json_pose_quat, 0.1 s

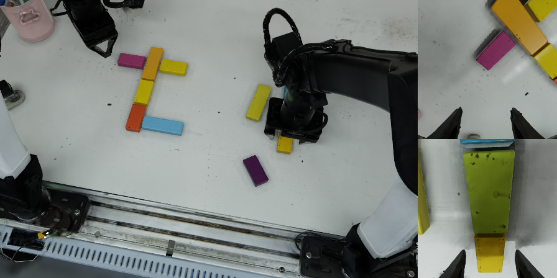R 233 -155 21, -2 0 -100, -1 -100 0, 54. L 347 262 90, -1 1 -100, -73 -68 0, 54. Camera -131 -61 720, 43 8 -90, 18 -98 0
{"right": {"position": [0.233, -0.155, 0.021], "rotation": [0.002, 1.000, -0.006, -0.009], "gripper": 0.054}, "left": {"position": [0.347, 0.262, 0.090], "rotation": [0.002, -0.916, 0.401, 0.004], "gripper": 0.054}}

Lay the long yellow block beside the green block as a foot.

{"right": {"position": [0.234, -0.156, 0.031], "rotation": [0.005, 1.000, -0.004, -0.005]}, "left": {"position": [0.347, 0.262, 0.091], "rotation": [0.002, -0.916, 0.400, 0.005]}}
